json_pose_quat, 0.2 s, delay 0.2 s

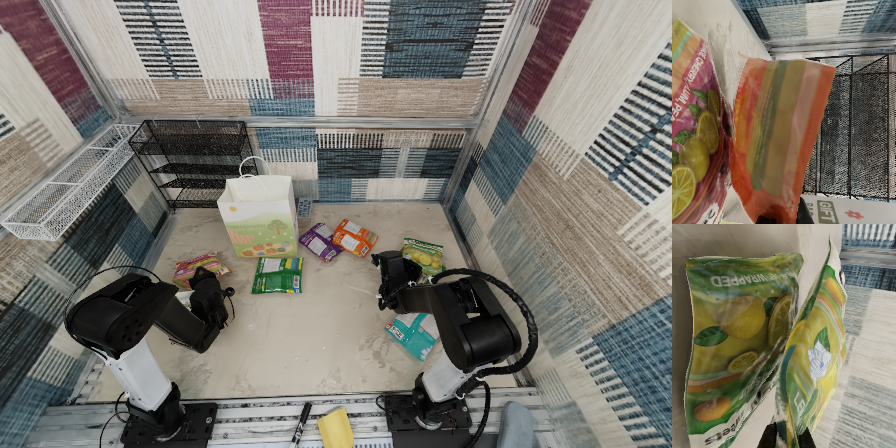R 367 -348 77, 66 -61 -44, 38 -25 89, 11. L 360 312 98, 85 51 -15, 17 1 99, 9. Camera -109 -69 807, 68 -3 -73, -4 -100 1
{"right": {"position": [0.367, -0.348, 0.077], "rotation": [0.490, 0.766, 0.369, 0.193], "gripper": 0.011}, "left": {"position": [0.360, 0.312, 0.098], "rotation": [0.300, 0.399, 0.644, 0.580], "gripper": 0.009}}

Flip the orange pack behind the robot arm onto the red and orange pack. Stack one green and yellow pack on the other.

{"right": {"position": [0.359, -0.347, 0.066], "rotation": [0.498, 0.763, 0.368, 0.187], "gripper": 0.009}, "left": {"position": [0.348, 0.309, 0.062], "rotation": [0.284, 0.406, 0.651, 0.576], "gripper": 0.008}}
